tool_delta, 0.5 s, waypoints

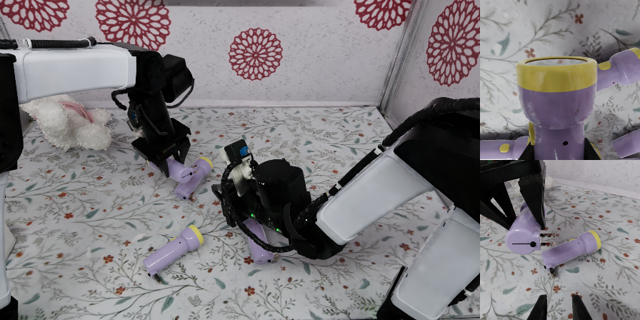R -30 468 467, -64 31 70, 75 5 66, 21. L -138 464 522, 13 99 7, 70 -15 70, 36. Camera 574, 1 65 76, 100 -1 0

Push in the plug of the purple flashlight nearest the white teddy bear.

R514492508503506500498 L491509498500498489464
